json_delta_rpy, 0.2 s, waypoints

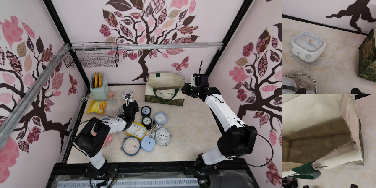R 438 -262 258, 70 12 -70, -15 -94 -31, 45. L 423 124 145, 93 0 -37, 7 -98 17, 49. Camera -116 60 891, 64 -1 -77, -2 -100 -1

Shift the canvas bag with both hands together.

{"right": {"position": {"x": 14.6, "y": -7.4, "z": 3.4}, "rotation": {"roll": -4.4, "pitch": 2.7, "yaw": 3.0}, "grip": 0.48}, "left": {"position": {"x": 4.8, "y": -25.3, "z": -0.3}, "rotation": {"roll": -1.6, "pitch": 1.1, "yaw": 1.4}, "grip": 0.53}}
